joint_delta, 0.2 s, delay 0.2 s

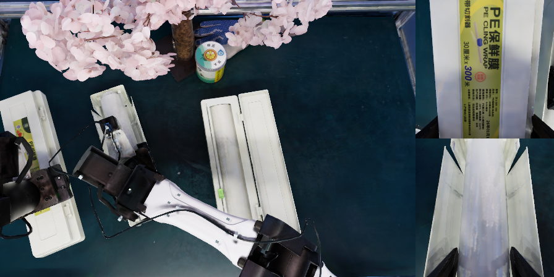R joints 62 141 120 -35 24 33, 347 185 53, 59 23 -77, 35 -93 0, 57. L joints 2 70 59 -61 -6 -18, 254 327 146, 30 11 -95, 35 -94 0, 86. Camera 151 3 769, 30 -1 -95, -3 -100 0

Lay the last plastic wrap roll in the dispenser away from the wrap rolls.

R498500584412500497499 L500500500500500500459
